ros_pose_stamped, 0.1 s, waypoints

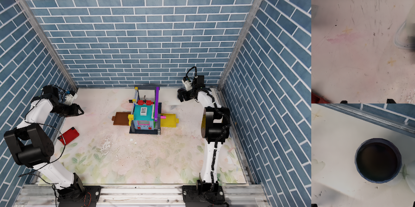R 574 -276 110, 62 28 -73, 40 -91 -1, 95. L 400 384 146, 39 -25 -89, -6 -97 25, 40. Camera -120 -86 875, 63 1 -78, 0 -100 -2
right_pose: {position: {x: 0.5738, y: -0.2758, z: 0.1104}, orientation: {x: -0.910, y: -0.190, z: -0.358, w: 0.081}}
right_gripper: {position: 0.0947}
left_pose: {position: {x: 0.3996, y: 0.3836, z: 0.1465}, orientation: {x: 0.971, y: -0.004, z: 0.202, w: 0.128}}
left_gripper: {position: 0.0403}

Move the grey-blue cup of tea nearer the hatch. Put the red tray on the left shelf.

right_pose: {position: {x: 0.5995, y: -0.2826, z: 0.0971}, orientation: {x: -0.912, y: -0.150, z: -0.378, w: 0.060}}
right_gripper: {position: 0.0956}
left_pose: {position: {x: 0.3590, y: 0.4299, z: 0.1403}, orientation: {x: 0.974, y: 0.146, z: 0.161, w: 0.063}}
left_gripper: {position: 0.0415}
